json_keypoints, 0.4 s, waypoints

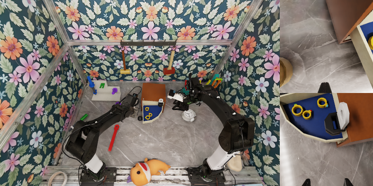R 359 -154 179, 16 55 -82, 96 -28 0, 40. L 368 119 106, 54 -18 -83, -35 -94 -3, 0. Camera -119 66 889, 64 1 -77, 0 -100 -1
{"right": {"points": [339.3, -219.3, 277.6, 330.3, -145.4, 178.8, 387.4, -162.3, 179.0]}, "left": {"points": [303.2, 140.1, 204.8, 364.1, 109.6, 105.5, 371.1, 128.3, 106.1]}}

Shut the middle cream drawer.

{"right": {"points": [340.7, -220.8, 277.4, 331.3, -146.5, 179.1, 388.6, -162.9, 179.2]}, "left": {"points": [292.1, 100.6, 194.0, 354.3, 69.5, 95.7, 360.9, 88.3, 95.9]}}
